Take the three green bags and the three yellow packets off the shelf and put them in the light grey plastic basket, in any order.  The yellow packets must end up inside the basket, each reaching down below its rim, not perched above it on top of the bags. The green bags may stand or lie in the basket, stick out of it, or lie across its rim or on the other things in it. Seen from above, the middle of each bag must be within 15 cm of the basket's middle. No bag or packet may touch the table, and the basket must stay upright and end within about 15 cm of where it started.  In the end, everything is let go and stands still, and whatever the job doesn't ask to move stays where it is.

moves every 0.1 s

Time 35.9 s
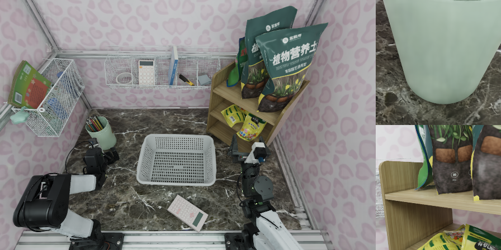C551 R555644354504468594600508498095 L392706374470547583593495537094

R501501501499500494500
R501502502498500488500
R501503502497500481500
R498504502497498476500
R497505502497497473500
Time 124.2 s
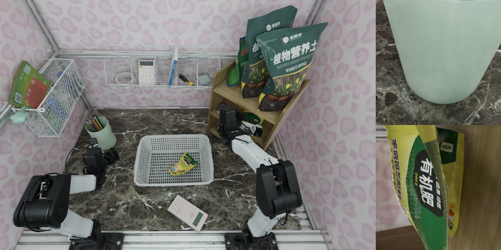C551 R565664399559529575483596476004 L392706374470547583593495537094

R489502483
R489502483
R489502483
R488502482499500500497
R490500484
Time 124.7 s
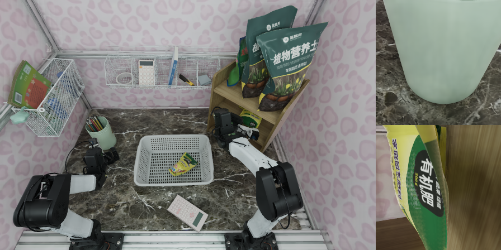C551 R561668395558533574484594471004 L392706374470547583593495537094

R494493486503501501497
R494482489507502501497
R494482488507502500497
R494482489507502500497
R496483491506502500497
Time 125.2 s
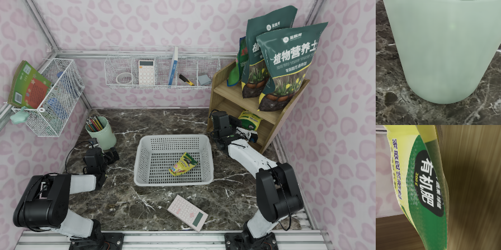C551 R559669394558534574484594470005 L392706374470547583593495537094

R497482492506502500497
R497482493506502500497
R497482493507502501497
R499483494506502501497
R501484497506502501497
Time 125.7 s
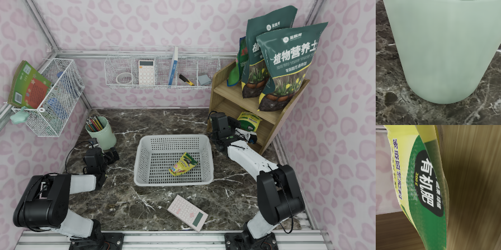C551 R558669392557534574484594469004 L392706374470547583593495537094

R503485499506503501497
R503485501506503500497
R503486501506503500497
R502487501506502500497
R501487502506501501497
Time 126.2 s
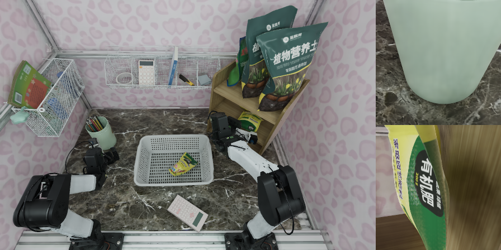C551 R559667391559532574484594471004 L392706374470547583593495537094

R500490502505501501497
R500495502
R500499502
hold
hold
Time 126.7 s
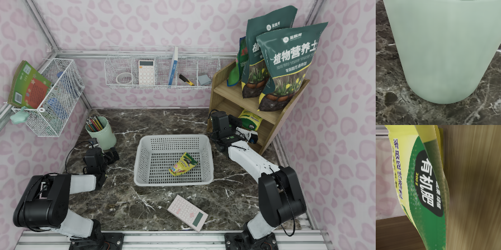C551 R559665392559530575483595476004 L392706374470547583593495537094

R499502501
R499502501
R499502501
R499502501
R499502501
R499502501
hold
R499498503501498497498
R498495505503498494497
R497492506506497492498
R497492506508497491497
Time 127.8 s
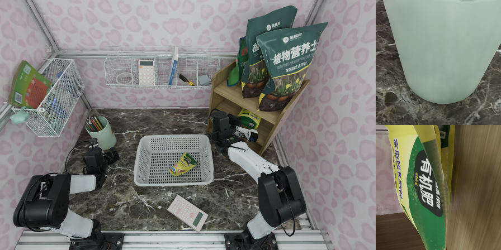C551 R558663393559525577488597478004 L392706374470547583593495537094

R500492510508497491497
R503490514508498492498
R509493520506498494498
R514498524504498496497
R518501527502498498497
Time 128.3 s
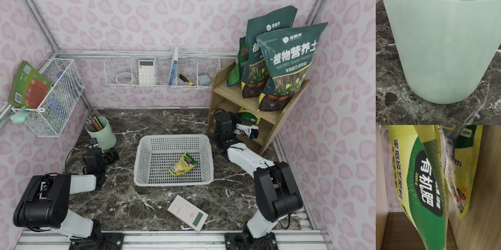C551 R561661398560515579497599484004 L392706374470547583593495537094

R515500530502496500497
R511496531503495501498
R509494531503494501497
R505497523501495503498
R500501516498495504497
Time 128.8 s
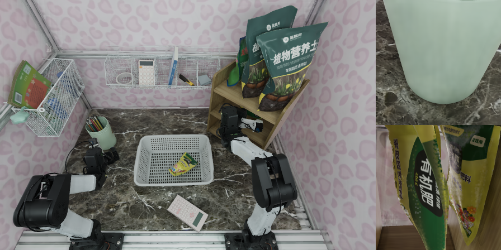C551 R567662406560515579497599484004 L392706374470547583593495537094

R497504509496496505497
R496508507494496506497
R498511506494497507497
R498512505493497507498
R498512505494497508497
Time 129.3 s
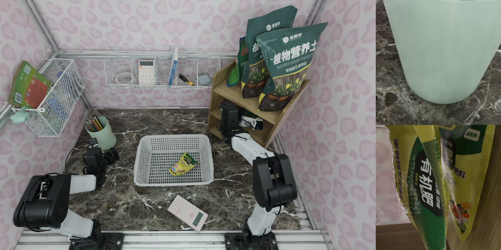C551 R567663407558523579493597477004 L392706374470547583593495537094

R498513505494498508497
R499513504494498507497
R500513504494498507497
R497513501495498506498
R495513498495498505498
